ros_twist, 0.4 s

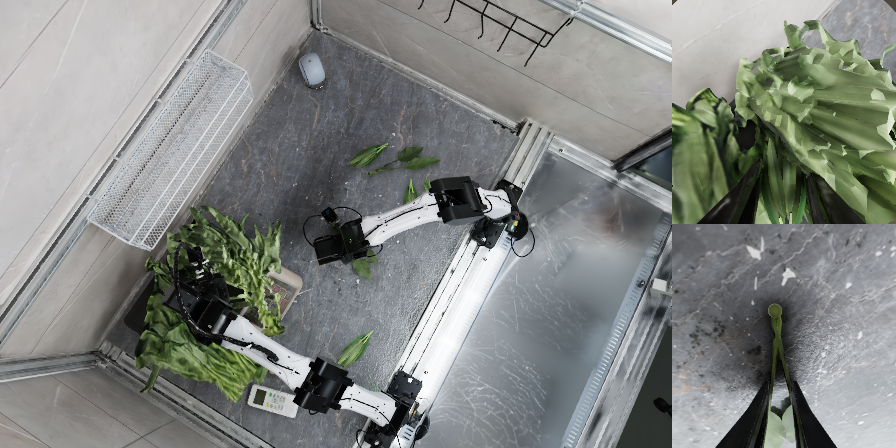R 315 -20 15, 11 -13 -99, -36 -93 8, 24. L 572 266 162, 50 -25 -83, -68 -71 -19, 43. Camera 235 199 1312, 11 -19 -98, -86 -50 0

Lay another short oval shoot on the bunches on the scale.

right_twist: {linear: {x: 0.000, y: -0.001, z: 0.000}, angular: {x: -0.01, y: 0.00, z: 0.00}}
right_gripper: {position: 0.044}
left_twist: {linear: {x: -0.001, y: -0.001, z: 0.001}, angular: {x: 0.00, y: -0.01, z: -0.01}}
left_gripper: {position: 0.054}
